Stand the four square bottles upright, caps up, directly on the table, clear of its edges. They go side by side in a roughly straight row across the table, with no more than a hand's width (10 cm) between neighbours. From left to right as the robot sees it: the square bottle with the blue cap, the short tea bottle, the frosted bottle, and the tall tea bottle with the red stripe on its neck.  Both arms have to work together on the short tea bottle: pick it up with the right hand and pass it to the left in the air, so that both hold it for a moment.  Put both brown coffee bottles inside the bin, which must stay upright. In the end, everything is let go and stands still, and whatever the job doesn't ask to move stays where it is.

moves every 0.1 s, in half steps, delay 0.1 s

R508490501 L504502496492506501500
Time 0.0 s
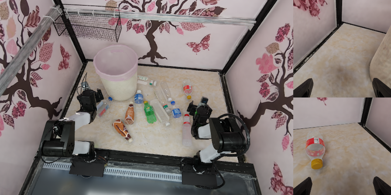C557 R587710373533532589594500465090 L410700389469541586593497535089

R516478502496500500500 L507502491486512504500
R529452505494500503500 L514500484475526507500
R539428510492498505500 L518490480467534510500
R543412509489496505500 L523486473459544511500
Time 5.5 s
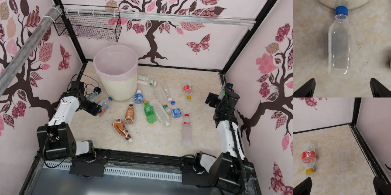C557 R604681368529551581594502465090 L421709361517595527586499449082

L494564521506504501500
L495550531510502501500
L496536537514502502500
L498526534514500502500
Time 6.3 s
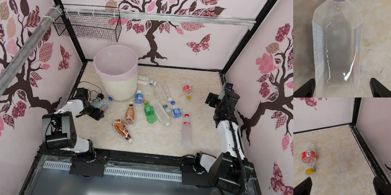C557 R604681368529551581594502465090 L421724363517595526585499448082

L500514518508500501500
L502512516506498501500
L502506514506500501479
L500498516506500501479
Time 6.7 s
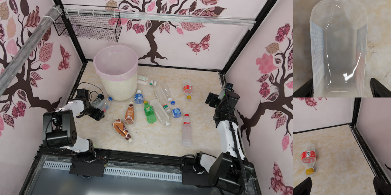C557 R604681368529551581594502465090 L421726363517595527585499448073

L500496514506498499483
L499496510504498500494
L499496510504498500494
L501494510
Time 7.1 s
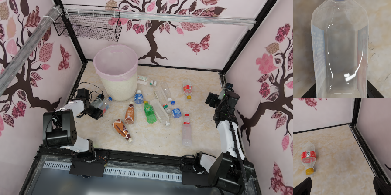C557 R604681368529551581594502465090 L421726364517595527585500448055

L501494510504500500495
L501494508
L501494508504500500460
L501492508504500500460
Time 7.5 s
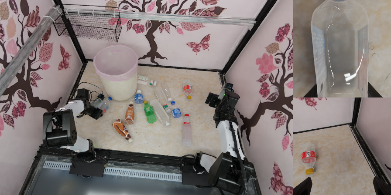C557 R604681368529551581594502465090 L421726364517595527585500448052

L501492508504500500460
L501492508504500500460
L501492508504500500460
L501492508
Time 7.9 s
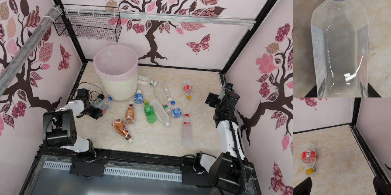C557 R604681368529551581594502465090 L421726364517594528585500448051

L501492508
L501494508
L501494508
L499494508
L499494508
L499494508
L499494508
L499494508
L499494508
L499494508
L499494508
L499494508
L499494508
L499494506
L499494506
L501494506
L501494506
L501494506
L499494506
L498496504
L498496504
L491480493
L482466480500500500490
L463468460
L449478441
L455492443492504499490
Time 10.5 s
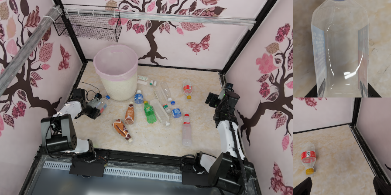C557 R604681368529551581594502465090 L415721362516593532587502450051

L460510432490506499490
L463524424490508497490
L466534425490508497490
L475538434492510497490
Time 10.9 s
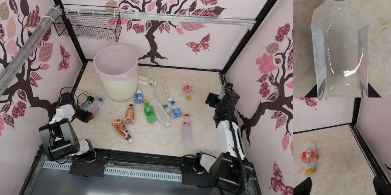C557 R604681368529551581594502465090 L406721353514594532588503452051

L491536453492512497490
L500532464494510497490
L505524475494508497530
L508520481495506494530
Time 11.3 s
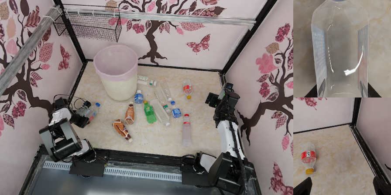C557 R604681368529551581594502465090 L403724349515594530586503449054

L508516485495504494525
L510516485493502495500
L512518483491502493500
L512518483491500493500
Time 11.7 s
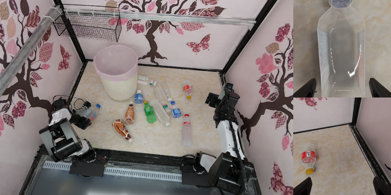C557 R604681368529551581594502465090 L403724349515594531585504448079

L512518483491500493500
L515516486488500497500
L517516492484500500500
L520516500474498505500
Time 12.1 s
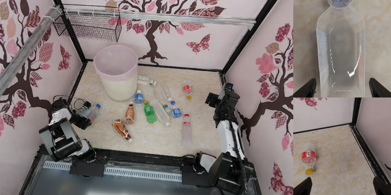C557 R604681368529551581594502465090 L404724349516594530585503447079

L517512506467494512500
L512506517460490519500
L508504517455488525500
L507508511449486528500
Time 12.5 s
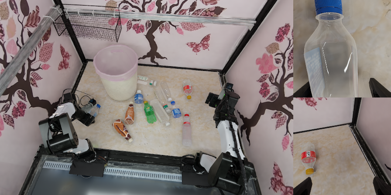C557 R604681368529551581594502465090 L409725355510598517583501444079

L504510502451484528500
L497510488456484523500
L494508481460484523500
L494506479464488520500
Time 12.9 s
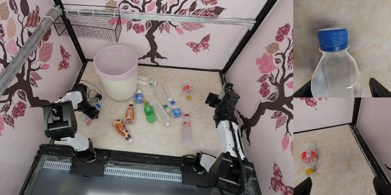C557 R604681368529551581594502465090 L411725360500600501585500447079

L498504482466490520500
L496504480472492515500
L496504478472494515500
L496504478470494515500
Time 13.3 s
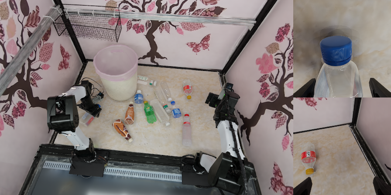C557 R604681368529551581594502465090 L412725362495600493586501449079

L498506478471496513500
L495506476475496513500
L493504471479496510500
L493504471479496510500
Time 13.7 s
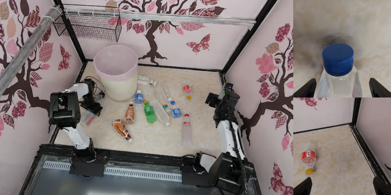C557 R604681368529551581594502465090 L413725363492599488586501449079

L493504475481498510500
L491504477481498510460
L491504475483498508460
L491504475485498508460
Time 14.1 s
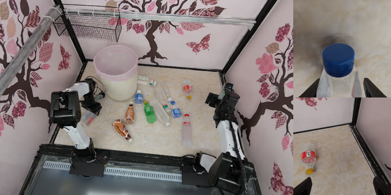C557 R604681368529551581594502465090 L413725364491599486586501450052

L491504473485498508460
L491506473485498508460
L491504473485498506460
L493504473485500506490
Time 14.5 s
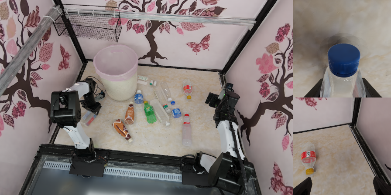C557 R604681368529551581594502465090 L413725364491599486587501450052

L493504473485500506490
L491504473485500508490
L491506473485500508490
L491504473485500508490
L491504473485500506490
L493506475485500506490
L493506473485500506490
L491504473485500508490
L491504473485500508490
L491504473485500508490
L493506473485500506490
L493506475485500506490
L493506477487498506490
L494504479487500506490
L494504479487500506490
